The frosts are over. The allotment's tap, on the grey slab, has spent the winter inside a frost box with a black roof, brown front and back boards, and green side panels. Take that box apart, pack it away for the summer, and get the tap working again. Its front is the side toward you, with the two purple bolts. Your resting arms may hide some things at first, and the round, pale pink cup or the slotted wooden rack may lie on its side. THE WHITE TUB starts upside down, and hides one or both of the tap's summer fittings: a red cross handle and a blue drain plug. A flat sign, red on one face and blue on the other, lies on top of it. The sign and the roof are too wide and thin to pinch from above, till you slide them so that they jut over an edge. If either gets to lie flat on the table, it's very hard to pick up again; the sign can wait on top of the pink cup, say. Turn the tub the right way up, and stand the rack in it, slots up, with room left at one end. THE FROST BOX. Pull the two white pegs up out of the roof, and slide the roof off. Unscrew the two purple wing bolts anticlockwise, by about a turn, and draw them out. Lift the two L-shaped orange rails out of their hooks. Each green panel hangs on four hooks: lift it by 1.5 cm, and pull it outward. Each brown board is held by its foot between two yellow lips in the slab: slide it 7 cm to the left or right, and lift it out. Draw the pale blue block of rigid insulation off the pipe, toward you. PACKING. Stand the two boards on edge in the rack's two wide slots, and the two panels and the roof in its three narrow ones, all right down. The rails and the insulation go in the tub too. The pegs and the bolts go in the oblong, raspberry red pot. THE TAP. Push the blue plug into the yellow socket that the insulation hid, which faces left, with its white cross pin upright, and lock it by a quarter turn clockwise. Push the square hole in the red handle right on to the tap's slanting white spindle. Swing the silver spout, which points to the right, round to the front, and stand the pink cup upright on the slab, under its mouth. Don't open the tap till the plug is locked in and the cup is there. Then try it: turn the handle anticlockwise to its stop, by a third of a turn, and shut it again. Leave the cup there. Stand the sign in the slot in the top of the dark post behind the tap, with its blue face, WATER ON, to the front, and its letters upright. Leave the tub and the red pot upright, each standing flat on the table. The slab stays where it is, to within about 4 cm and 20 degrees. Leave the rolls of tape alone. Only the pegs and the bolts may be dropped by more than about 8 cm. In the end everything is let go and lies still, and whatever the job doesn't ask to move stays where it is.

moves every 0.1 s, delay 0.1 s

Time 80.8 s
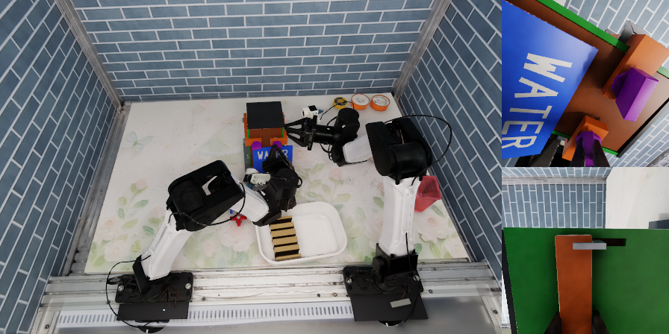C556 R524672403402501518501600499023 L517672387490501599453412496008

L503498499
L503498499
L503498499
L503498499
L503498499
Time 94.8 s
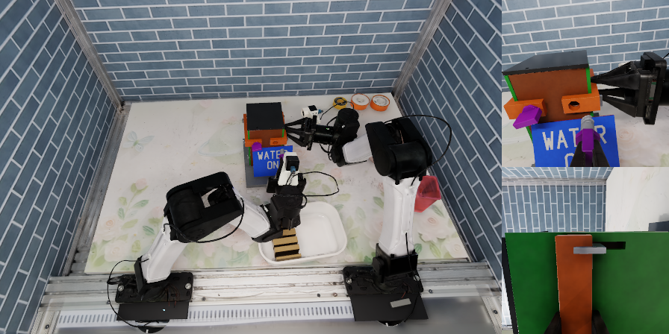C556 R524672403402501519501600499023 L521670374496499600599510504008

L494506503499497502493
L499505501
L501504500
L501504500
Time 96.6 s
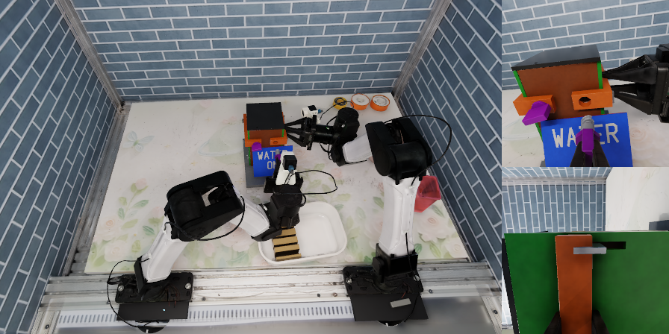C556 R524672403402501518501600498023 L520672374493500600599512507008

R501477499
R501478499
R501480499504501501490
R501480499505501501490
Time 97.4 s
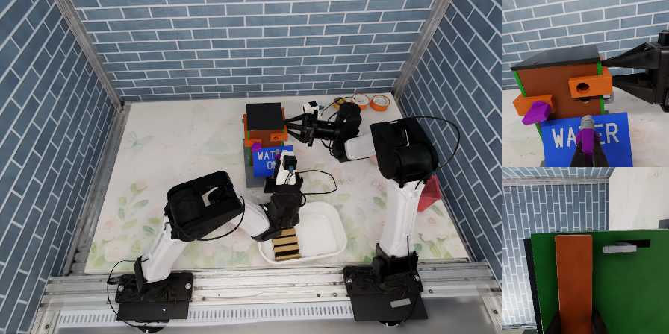C556 R524666403402501518500600498023 L520672374493500600599512507008

R500502501
R500503500
R500503500
R500504500
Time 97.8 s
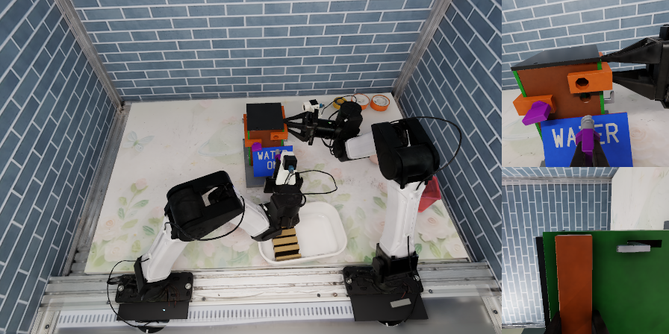C556 R524665403402500518500600499023 L520672374493500600599512507008

R500504500
R500505500
R500505500
R500505500
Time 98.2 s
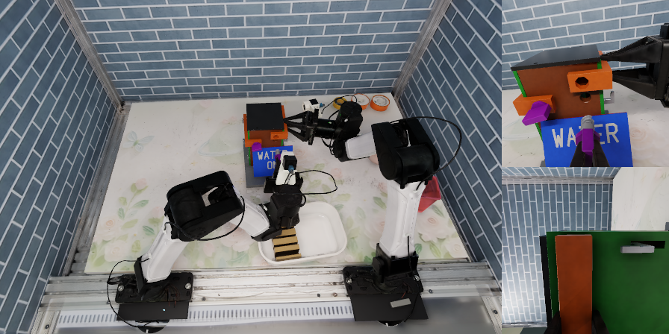C556 R524665403402500518500600500023 L520672374493500600599512507008

R500505500 L509494497501515499493
R500505500 L518490495501529498493
R500505500 L508481490500541497493
R500505500 L499467486500548494493
R510507498496501498490 L490461483499550492493
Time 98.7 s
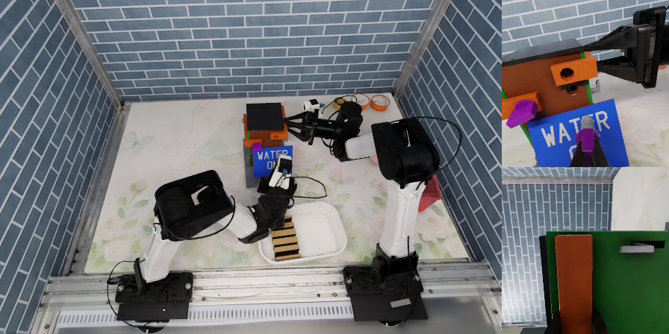C556 R524665403402500518500600500023 L517673373523504597596515476008

R520509495494502497490 L491462480498551492493
R530513477489506492490 L495469477497551494493
R536510461487510489490 L496475473497551496493
R535510441483512483490 L495478470497551497493
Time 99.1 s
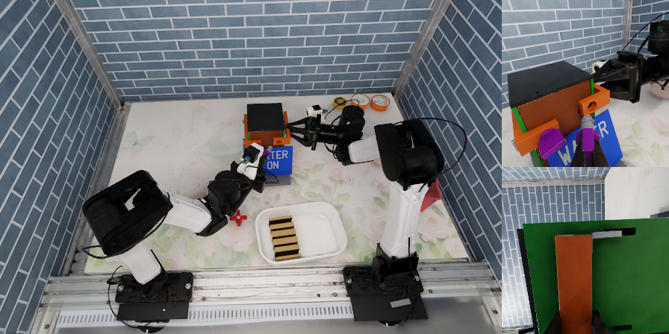C556 R529669396403507522505599490023 L507661371561502580579507440008

R528510432485511479490 L494479468496551497493
R523509431488507475490 L491478466496551498493
R522513431488505473490 L488477465497551498493
R522521432485501470490 L485472472498548498493
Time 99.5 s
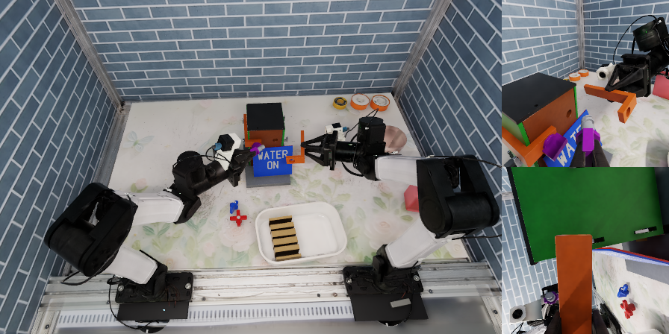C556 R537668379409526531521596481023 L500656369584502554554502416008

R523528429482499467490 L482466479500545497493
R525528427480494462490 L485471483501538498493
R528521427481491458490 L488481486499532500493
R529511430485486452490 L493489487499524501493
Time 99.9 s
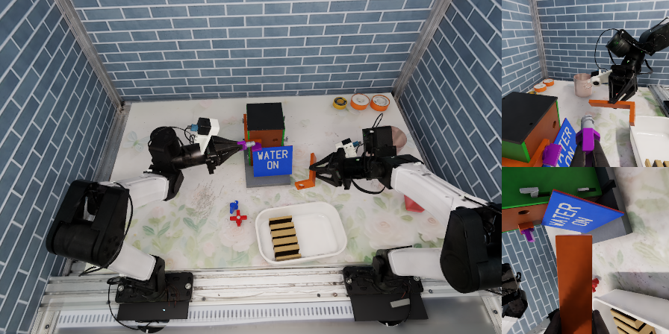C556 R543672360422557526550582470023 L493647367598499521521500402008

R530509430487482448490 L495490491500517500493
R529509434491478446490 L497492494500511500493
R530509440495477446490 L499494497501506500493
R524508447501476451490 L500492499502504500493
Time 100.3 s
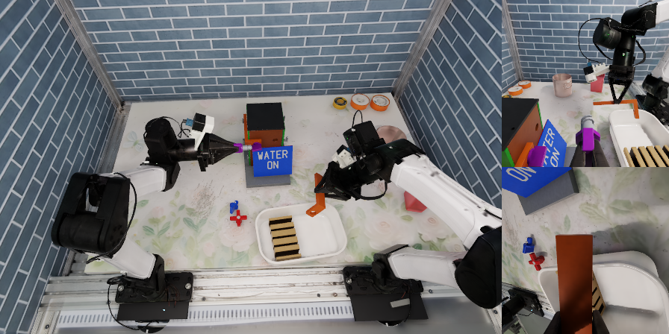C556 R547674340459591507590541485023 L491646364600499504504497400008

R517506456506476457490 L501492502503502499493
R516510468506482468490 L501492503
R516513480505489477490 L501493504
R519513490502498485490 L500493503
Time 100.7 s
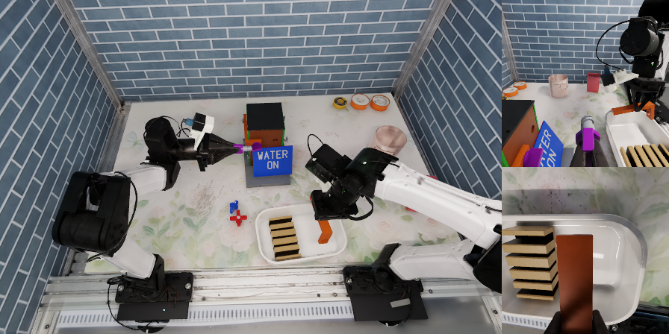C556 R546678328489599507598510515023 L491645364600499503502497400008

R519515493499501489490 L500495502
R515509495499502493490 L500498501
R511504496499502496490
R508500497499502497490
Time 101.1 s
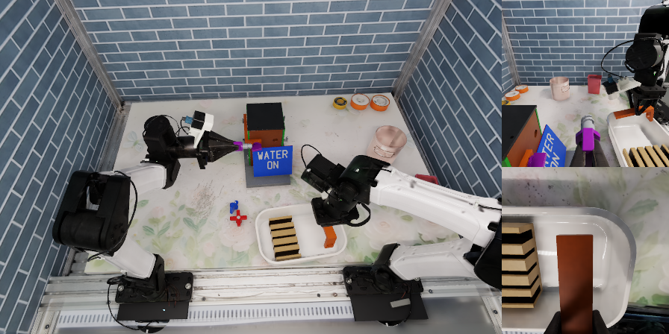C556 R549682327496600507599503515023 L491644365600498502502500400008

R508499496499502497490
R508499496499501497490
R508499495499501497490
R508499495499501497490
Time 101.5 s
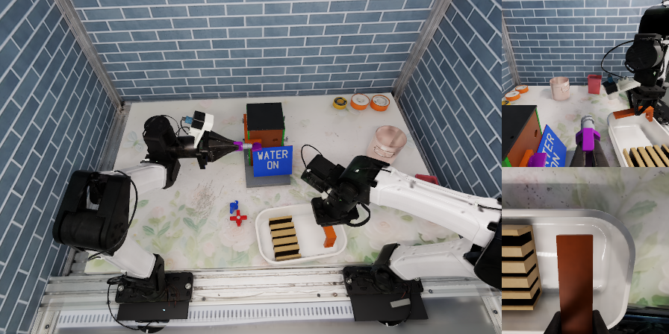C556 R549682327496600508599503514023 L491644365600498502502500400008

R506499496
R505498497
R503498498
R501498499
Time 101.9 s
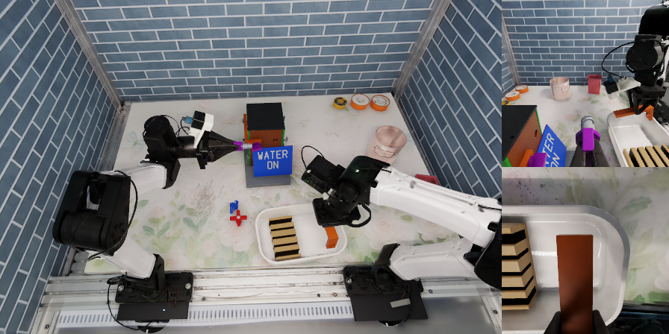C556 R551682327499600507599500513023 L491644365600498502502500400008

hold
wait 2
R495508504502500502490
R492516507504501504490
R493526506504501503490
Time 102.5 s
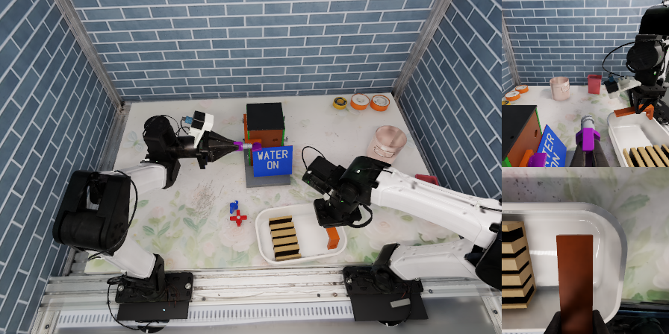C556 R551683326499600507599500513023 L491644365600498502502500400008

R493530506504501503490
R494530505504501502490
R496529504503501502490
R497524503
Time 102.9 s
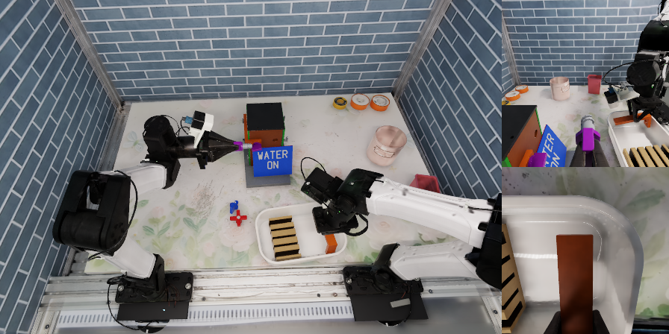C556 R552693326499600509599500513023 L491644365600498502502500400008

R498520502501500500490
R498513502
R498508502
R498505501
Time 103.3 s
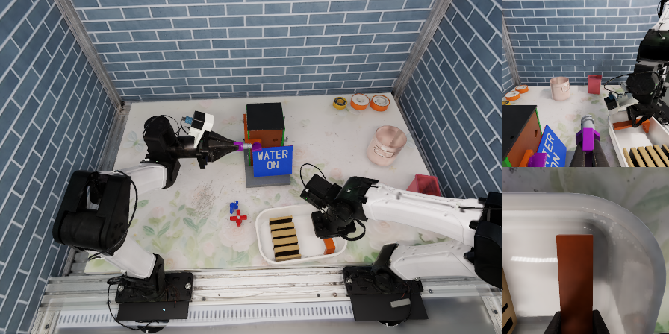C556 R552697326499600510599500513023 L491644365600498502502500400008

R498504501
R499504501
R500503501
hold
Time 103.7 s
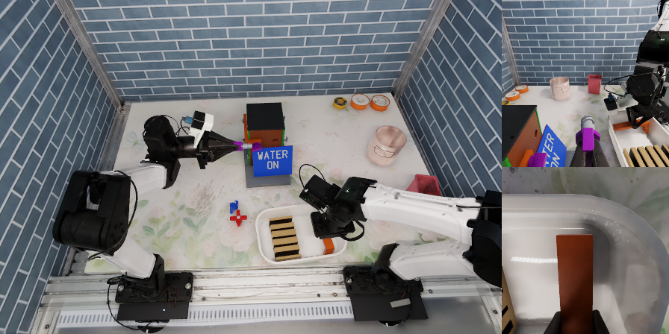C556 R552698326499600510599500513023 L491644365600498502502500400008

hold
hold
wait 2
R500500500500500500514 L512500506499496500493
R500500500500500500510 L523500511499493500493
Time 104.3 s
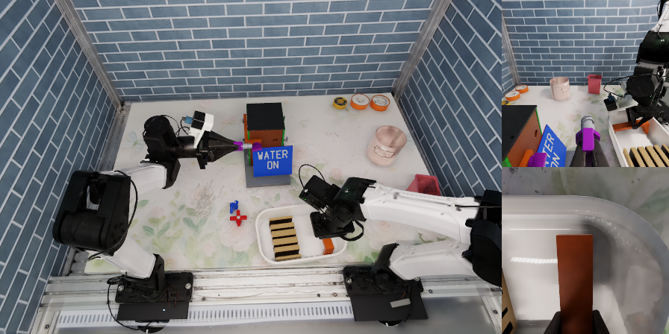C556 R551698326499599510599500513024 L491644365600498503503499400008

R504490494497499499508 L546499508499495500493
R507480488495499497500 L565498502500499500493
R492462490495494508500 L562499500
R475447494495490520500 L551499501501499500493
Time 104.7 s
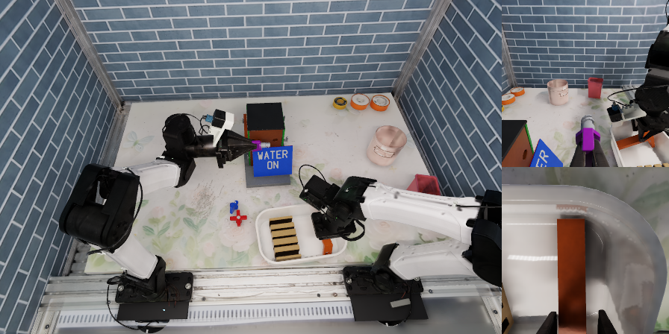C556 R552695325500600507599499513033 L510644364600499501500498400008

R468442509498487537500 L532499504
R470445520500486547500 L522498505502497500493
R476447529508483552500 L512498504
R472444534517478557500 L508497501
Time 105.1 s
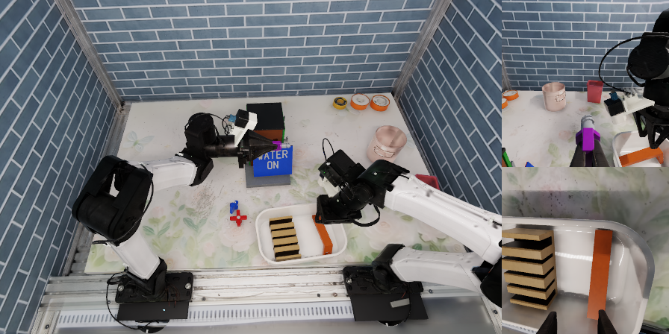C556 R548680332464593508593535515033 L517645366600499502502498400008

R470442536529473556500 L505498500
R471441537537470553500 L504497500
R473439535546468548504 L504497499
R475436535553469544500 L504497498
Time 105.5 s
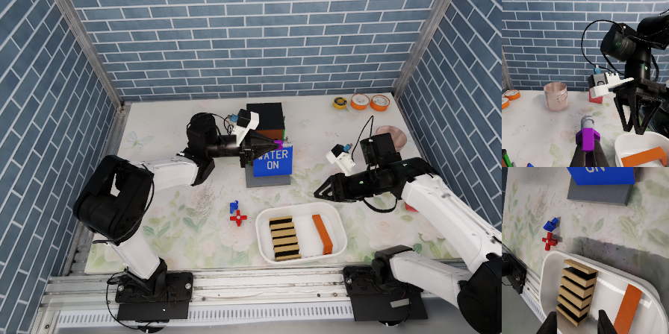C556 R544669345423562518563567539034 L518645366600499504504498400008

R478439531556469538500 L503497499
R481440527558471533500 L502499499
R483443522557472527500
R486447516556474522500
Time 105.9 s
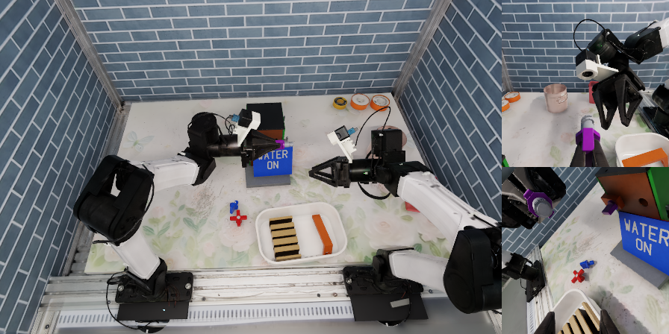C556 R538659357405525518530557577036 L518644366600499503503499400008

R488453513552477517500
R490460510547479513500
R492467507540482509500
R494471505534485506500
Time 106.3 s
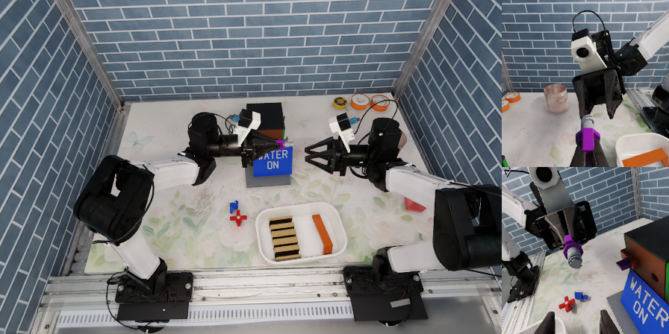C556 R535652364400505508509527596036 L518644366600499503503499400008

R496473503528489504500
R497474502523491502500
R498480499516493501500
R498485497511495501500
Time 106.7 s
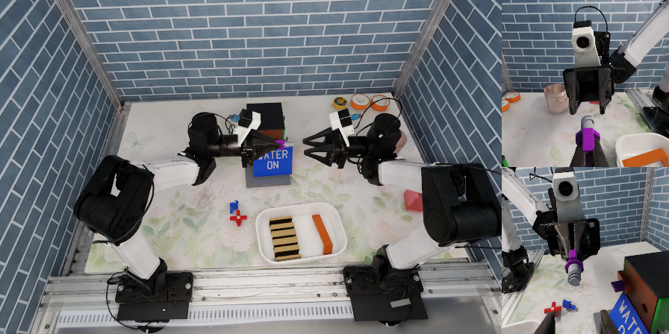C556 R534647367400501502502508600036 L518644366600499503503499400008

R498491497508496500500
R499493497505496500500
R499494497504496500500
R499493497504496500500
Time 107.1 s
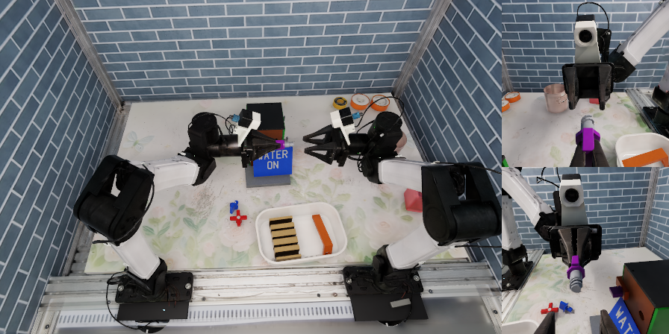C556 R534647367400500500500505600036 L519644366600499503503499400008

R499494498504497500500
R499496499
R499498499
hold
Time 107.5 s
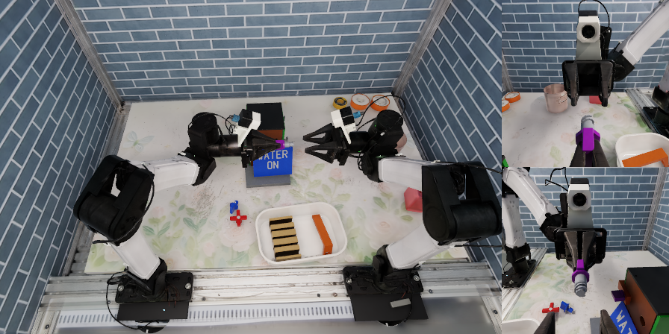C556 R534645366400500497497501600036 L519644366600499503503499400008

hold
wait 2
R491500503500502500500
R483500505500503500500
R475500505
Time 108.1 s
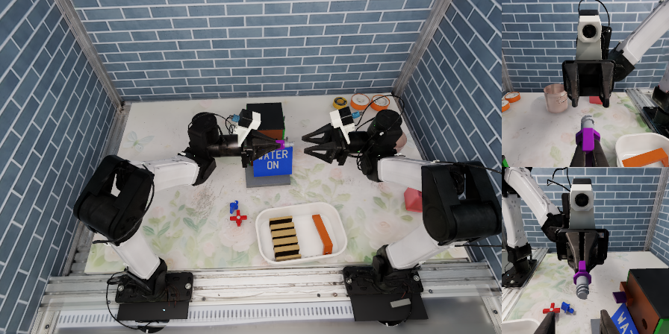C556 R531645365400500496496501600036 L519644366600499503503499400008

R474500504499502500500
R479501504
R484502505499502500500
R492503506499503500500
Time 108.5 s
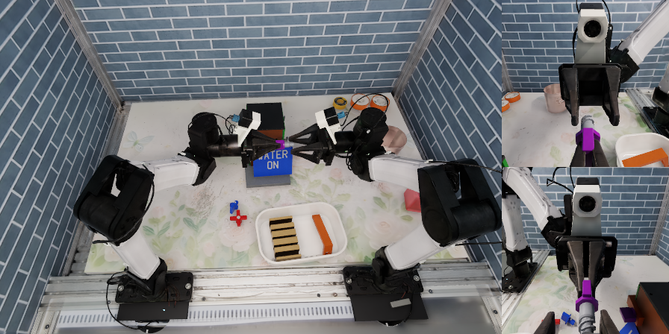C556 R523644364400500494494501600036 L519644366600499503503499400008

R497503506499503500500
R500501505500503500500
R500501504
R500501503
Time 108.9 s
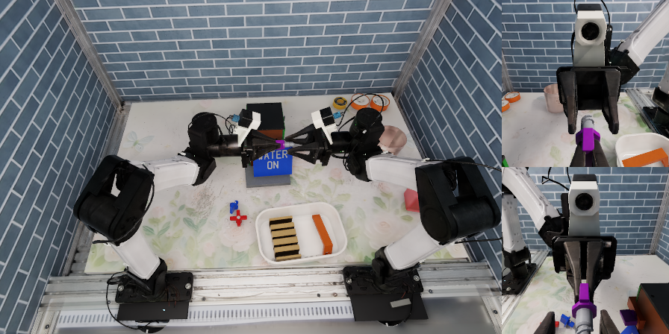C556 R522645365400500495495501600036 L519644366600499503503499400008

R500501503
R500501503
hold
hold
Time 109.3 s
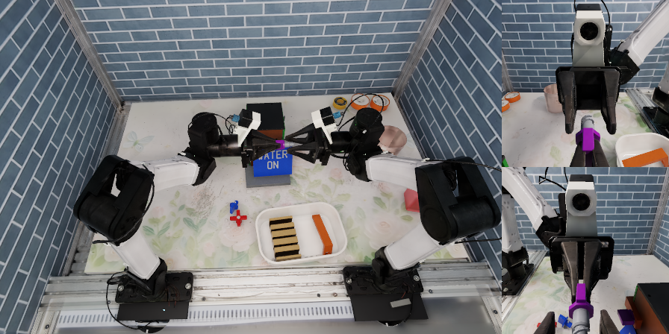C556 R522645366400500496496501600036 L519644366600499503503499400008

hold
hold
hold
R500500500499500500464
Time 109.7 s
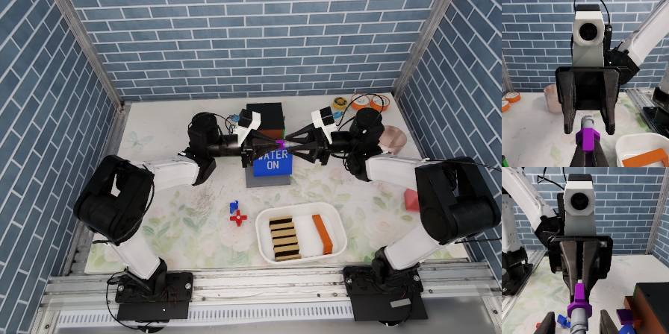C556 R522645366400500497497501600036 L519644366600499503503499400008

R500500499499500500464
R500500499499500500487
R500500499500499500488
R500500499500499500488
hold
L500500501500500500533
L500500501500500500533
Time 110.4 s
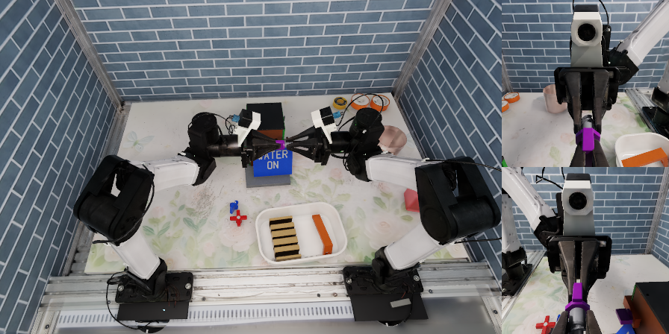C556 R522645366400500497497501600013 L519644365600499503503499400012

L500500501500500500523
hold
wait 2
R508499499 L492499499
R516500498500499500490 L484499498500501500500
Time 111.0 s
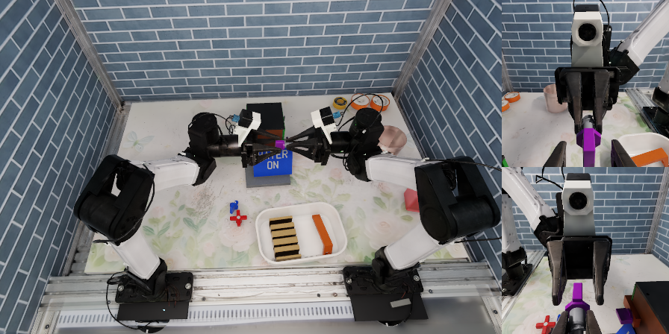C556 R522645366400500497497501600013 L519644366600499503503499400039

R519500499 L481500498
R520500500500501500490 L479499498
R513501498 L485496495
R507502496 L491493493
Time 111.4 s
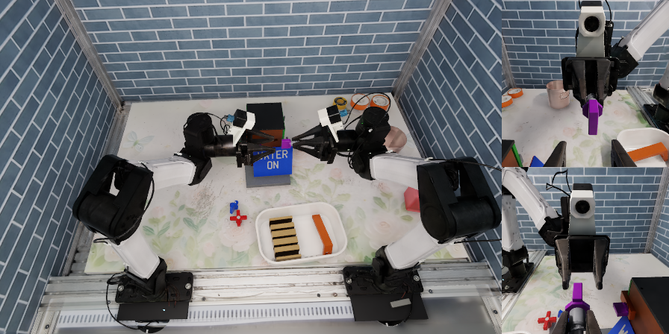C556 R527645367400500497497501600013 L515646367600500504504498400039

R504502495 L494493492
R503502496 L494494493
R503502496 L495495493
R503502497 L495495494
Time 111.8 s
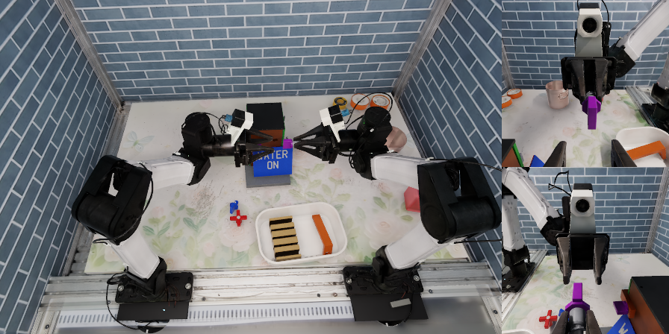C556 R527645367400500496496502600013 L514646367600500503503498400039

R503501497 L495495495
R502498498 L497497498
R501497498
R501497499
